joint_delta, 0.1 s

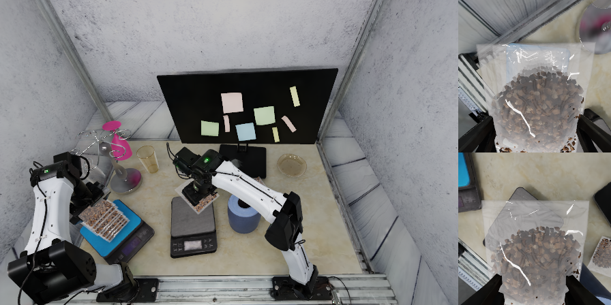R joints 56 117 123 -79 2 9, 263 55 210, 20 21 -96, 70 -71 -1, 60. L joints 25 78 78 -82 -6 -34, 216 428 204, 10 17 -98, 86 -51 0, 87. Camera -132 -55 882, 66 0 -75, -1 -100 -1

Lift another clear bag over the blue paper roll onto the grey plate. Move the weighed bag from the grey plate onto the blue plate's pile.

R526584485610501495460 L498505520477499498501
